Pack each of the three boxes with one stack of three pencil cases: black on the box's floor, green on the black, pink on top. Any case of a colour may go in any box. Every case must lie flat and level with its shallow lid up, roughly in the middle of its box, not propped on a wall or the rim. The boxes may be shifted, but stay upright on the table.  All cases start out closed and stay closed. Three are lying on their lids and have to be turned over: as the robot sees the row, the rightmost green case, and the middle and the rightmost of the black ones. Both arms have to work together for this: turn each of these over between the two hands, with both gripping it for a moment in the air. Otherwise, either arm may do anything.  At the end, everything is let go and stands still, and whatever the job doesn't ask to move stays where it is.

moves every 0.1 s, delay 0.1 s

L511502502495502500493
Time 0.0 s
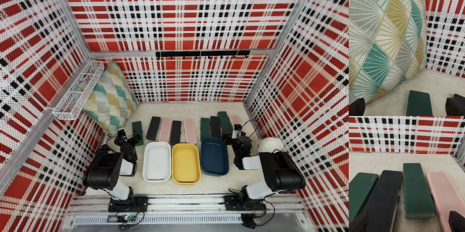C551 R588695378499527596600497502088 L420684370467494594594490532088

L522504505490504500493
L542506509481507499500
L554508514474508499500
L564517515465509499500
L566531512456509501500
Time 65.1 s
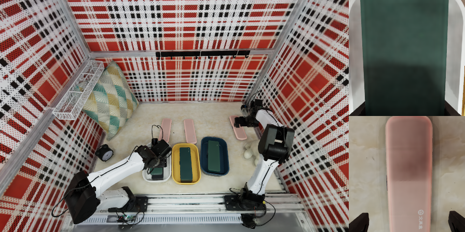C551 R616704395496595532600503503087 L467698327501593538600499502067

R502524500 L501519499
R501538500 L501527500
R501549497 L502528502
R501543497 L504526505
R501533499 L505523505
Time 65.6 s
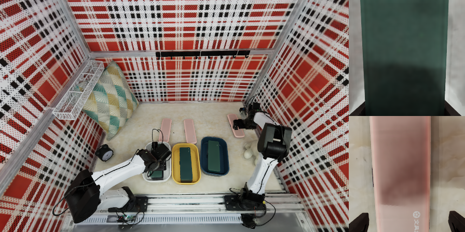C551 R616716395496595530600503504087 L466707325499593537600500501067

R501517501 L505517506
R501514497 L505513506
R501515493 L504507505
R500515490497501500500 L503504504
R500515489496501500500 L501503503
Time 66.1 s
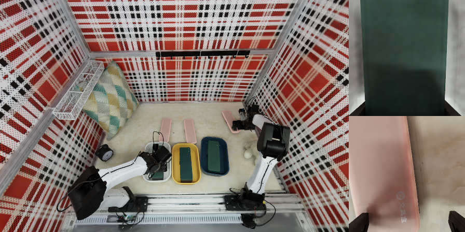C551 R616717398496593536600503504087 L467712326501592538600498501067

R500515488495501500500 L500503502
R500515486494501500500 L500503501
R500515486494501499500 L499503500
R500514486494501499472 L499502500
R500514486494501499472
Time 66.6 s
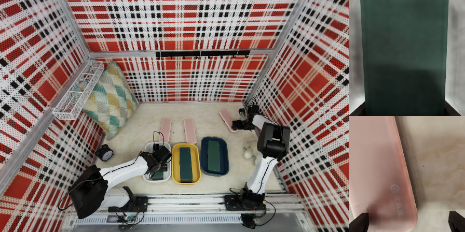C551 R615717399493592538600505505075 L467712326501592538600498501067

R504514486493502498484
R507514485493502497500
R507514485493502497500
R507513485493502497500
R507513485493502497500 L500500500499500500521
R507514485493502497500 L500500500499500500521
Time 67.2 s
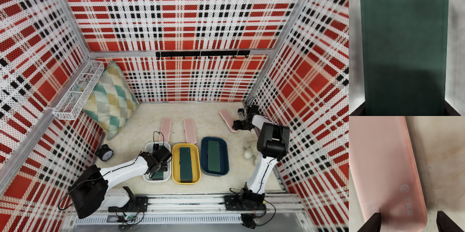C551 R614717399492592538600506506060 L467712326501593538600498501071

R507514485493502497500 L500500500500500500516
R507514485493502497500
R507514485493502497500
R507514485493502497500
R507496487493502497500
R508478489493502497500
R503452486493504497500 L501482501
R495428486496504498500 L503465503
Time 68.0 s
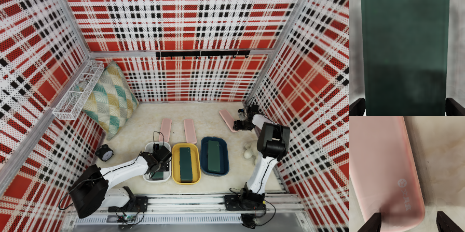C551 R615715397494595532600505504060 L467712326501593538600499502087

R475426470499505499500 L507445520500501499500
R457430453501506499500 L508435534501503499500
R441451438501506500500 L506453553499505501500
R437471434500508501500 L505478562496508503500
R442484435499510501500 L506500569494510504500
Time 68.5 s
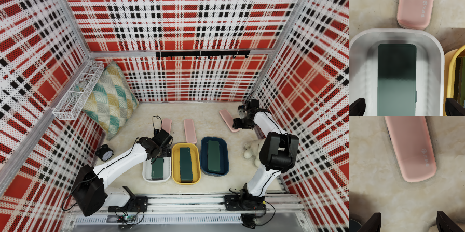C551 R599695380496595531600504502060 L470692345501591542600497503087

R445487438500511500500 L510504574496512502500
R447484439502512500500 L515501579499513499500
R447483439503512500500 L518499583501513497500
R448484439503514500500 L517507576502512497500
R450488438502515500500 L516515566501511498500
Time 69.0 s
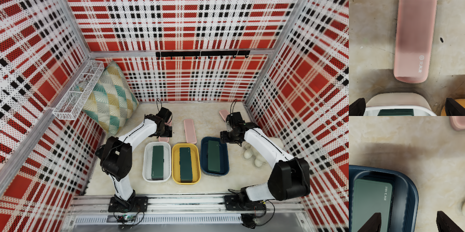C551 R572692354497595530600504499060 L472695378502592538600500495087

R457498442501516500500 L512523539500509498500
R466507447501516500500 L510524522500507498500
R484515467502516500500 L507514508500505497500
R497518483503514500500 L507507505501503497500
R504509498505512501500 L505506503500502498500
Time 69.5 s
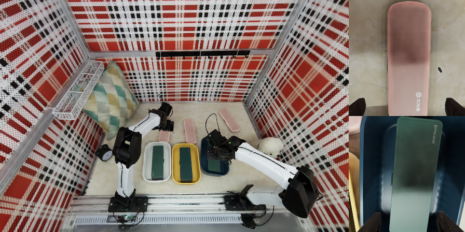C551 R557698334501596527600501491060 L474702388505592538599500489087

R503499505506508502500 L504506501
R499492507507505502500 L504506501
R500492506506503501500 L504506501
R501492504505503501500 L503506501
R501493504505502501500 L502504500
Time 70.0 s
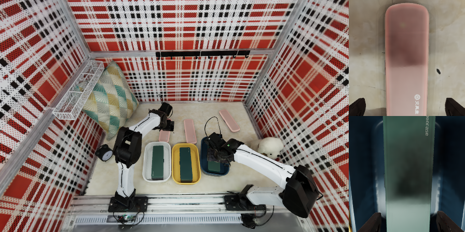C551 R557699335502596528599502485060 L475703388505593538599499488087

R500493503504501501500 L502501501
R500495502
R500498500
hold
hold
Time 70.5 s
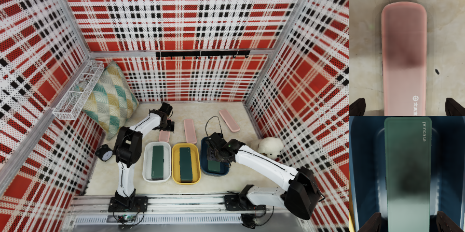C551 R557698335502595532599503484060 L475704388506593537599498487087

hold
hold
R507500511500498500528 L499511501
R514499522500496500528 L499523501
R527499542500493500516 L499536500
R532498556499488500500 L499543500
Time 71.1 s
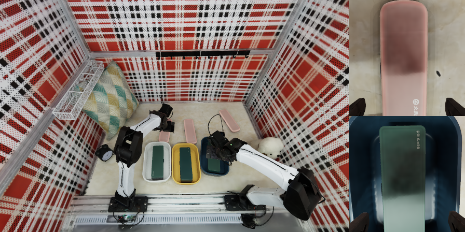C551 R563698340503595532598502483087 L475709388506593537599499487087

R534496570499482500500 L500536502
R533494579501477502500 L501525505
R534493582502475502500 L501511507504500499500
R535494581502474502500 L501502506504500499500
R535495581502473502500 L500499504
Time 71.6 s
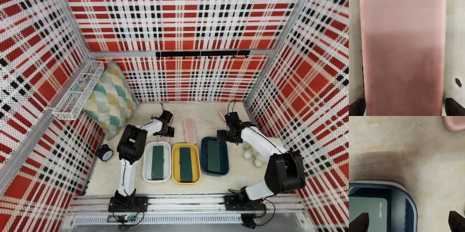C551 R583697370501595530600500494087 L475720388506593537599499487087

R536496580502474502500
R537498577501475502500
R538500572499476502500
R534510562498477503500
R530519554496479503500
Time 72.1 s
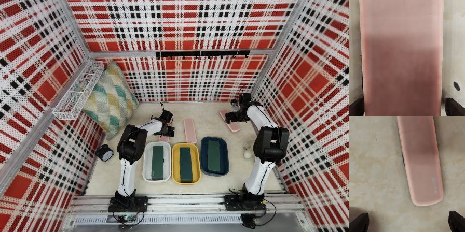C551 R602694405496593535599498517087 L475720388506592537599498487087

R516531528494483504500 L499498500500500500471
R504537510494488504500 L500498500500500500471
R495529494494491505500 L500498500500500500485
R493517497497494505500 L500498500500500500485
R494512500498495505500 L501478502500500500485
